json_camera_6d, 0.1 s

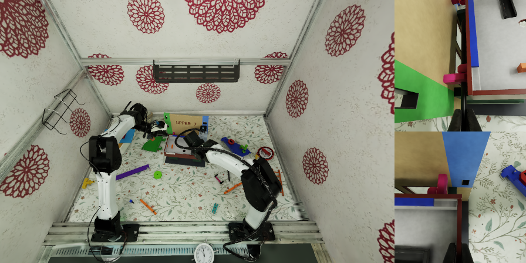R 28 83 891, 8 -4 100, 99 9 -8, 4. L -185 18 953, 79 35 51, -12 90 -42, 5. Camera 879, 0 -64 -77
{"right": {"position": [0.028, 0.083, 0.891], "rotation": [0.087, -0.995, -0.048, 0.993, 0.091, -0.079], "gripper": 0.004}, "left": {"position": [-0.185, 0.018, 0.953], "rotation": [0.601, -0.272, -0.752, -0.123, 0.898, -0.423], "gripper": 0.005}}

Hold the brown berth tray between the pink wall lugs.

{"right": {"position": [0.028, 0.083, 0.891], "rotation": [0.087, -0.995, -0.048, 0.993, 0.091, -0.079], "gripper": 0.000}, "left": {"position": [-0.185, 0.017, 0.950], "rotation": [0.615, -0.263, -0.744, -0.122, 0.900, -0.419], "gripper": 0.000}}
